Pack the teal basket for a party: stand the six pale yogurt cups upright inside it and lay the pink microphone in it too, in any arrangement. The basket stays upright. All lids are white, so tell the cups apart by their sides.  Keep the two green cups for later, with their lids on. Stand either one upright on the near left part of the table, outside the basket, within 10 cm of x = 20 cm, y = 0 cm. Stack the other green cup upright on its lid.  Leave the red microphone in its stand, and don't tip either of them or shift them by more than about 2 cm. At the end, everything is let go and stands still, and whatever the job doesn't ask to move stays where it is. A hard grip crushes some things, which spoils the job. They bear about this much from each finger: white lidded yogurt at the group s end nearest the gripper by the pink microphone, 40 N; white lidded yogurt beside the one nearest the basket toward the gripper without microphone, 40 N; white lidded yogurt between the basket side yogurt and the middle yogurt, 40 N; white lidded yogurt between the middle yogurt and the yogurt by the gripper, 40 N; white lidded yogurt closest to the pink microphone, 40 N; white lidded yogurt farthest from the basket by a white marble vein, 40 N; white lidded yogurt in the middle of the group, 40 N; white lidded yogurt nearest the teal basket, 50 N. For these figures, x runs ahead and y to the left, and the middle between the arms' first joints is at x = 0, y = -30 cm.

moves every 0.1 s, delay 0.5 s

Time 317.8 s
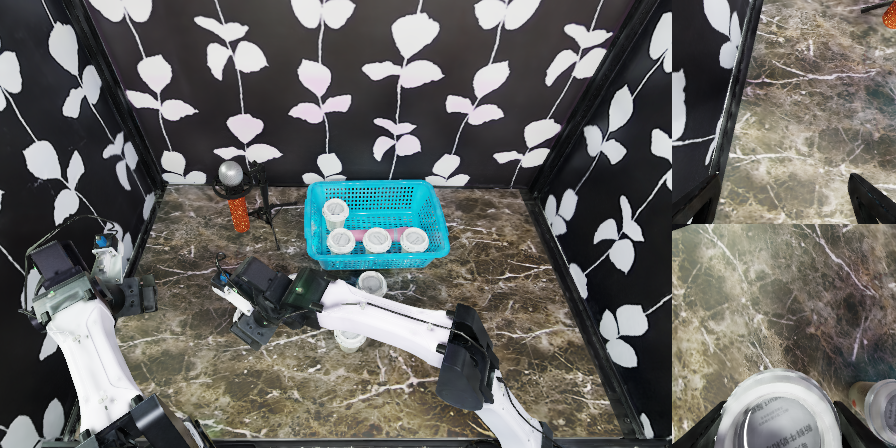C551 R455687344449582526543498590072 L402674351490582556598500518093

R493495492499495503500
R493495492499496503500
R493495492499496503500
R493495492499496503500
R493495492499496503500
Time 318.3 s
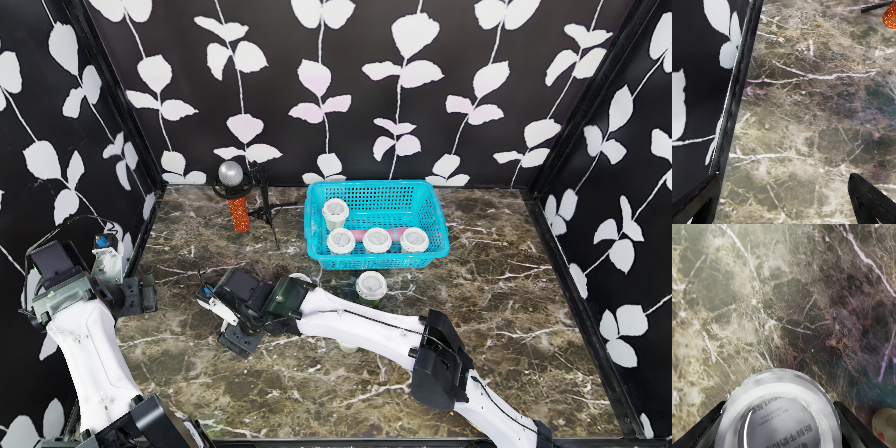C551 R452693343451584523540498592072 L402674351490582556598500518093

R493495492499496503500
R493495492499496503500
R493495493500496502500
R494496494500497502500
R495495496
R496496499
R497496500
R497497500
R497497500
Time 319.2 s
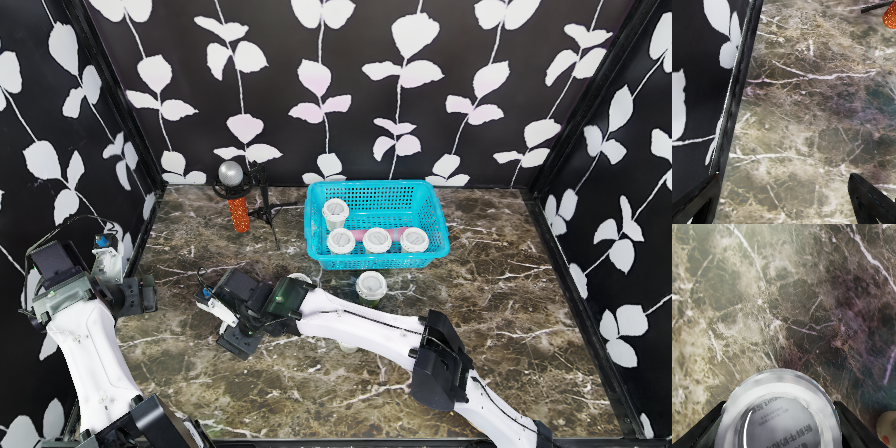C551 R451693341450584521537500593072 L402674351490582556598500518093

R497497500
R497497500
R497497500
R497497500
R498498500
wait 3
R494510502
R489519504
